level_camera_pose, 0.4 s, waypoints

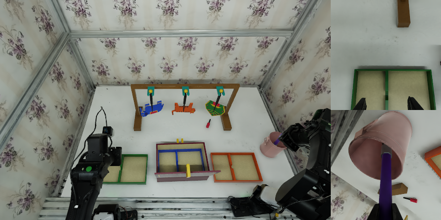R 514 709 390, -3 89 46, -71 30 -63, 15. L -222 711 327, 0 78 63, 100 0 0, 46. Camera 891, 0 79 61, 100 0 0
R628677348497589546429530437015 L445678332500578563600500500046

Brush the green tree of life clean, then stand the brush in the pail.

R630681349500588548430534437000
